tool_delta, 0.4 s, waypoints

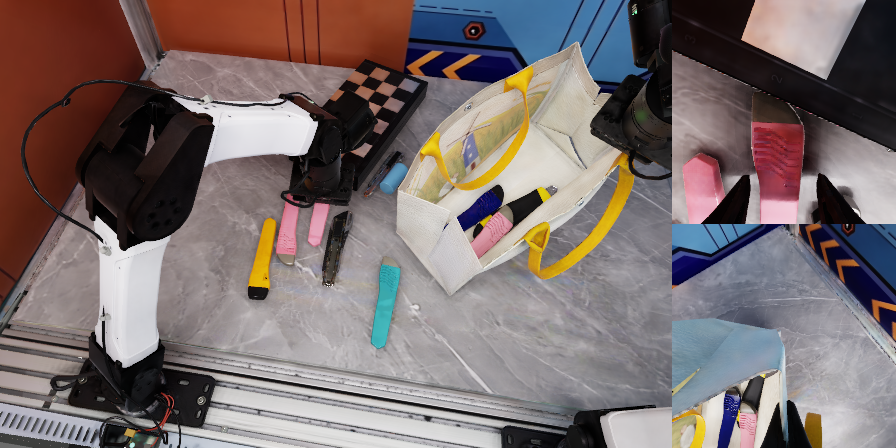R 369 406 398, 39 79 48, 73 5 -68, 4. L -21 660 503, 2 96 27, 99 2 -12, 49. Camera 687, 0 83 56, 100 0 0

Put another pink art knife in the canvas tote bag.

R500500500500500500496 L497497508499499500501
